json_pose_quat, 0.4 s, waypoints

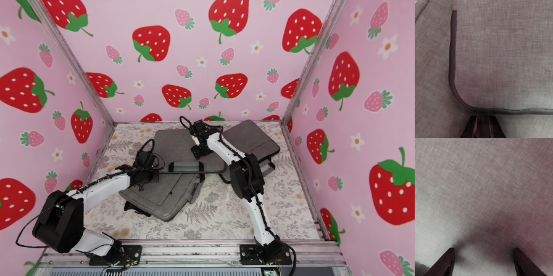R 452 -43 78, 28 18 -94, 51 -86 -1, 69. L 327 205 63, 44 2 -90, 2 -100 -2, 12. Camera -92 -88 879, 63 1 -78, 0 -100 -2
{"right": {"position": [0.452, -0.043, 0.078], "rotation": [0.050, -0.951, -0.259, -0.160], "gripper": 0.069}, "left": {"position": [0.327, 0.205, 0.063], "rotation": [0.010, -0.974, -0.007, -0.226], "gripper": 0.012}}

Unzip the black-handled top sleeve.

{"right": {"position": [0.457, -0.048, 0.070], "rotation": [0.044, -0.952, -0.252, -0.169], "gripper": 0.070}, "left": {"position": [0.329, 0.155, 0.062], "rotation": [0.011, -0.975, -0.011, -0.222], "gripper": 0.008}}
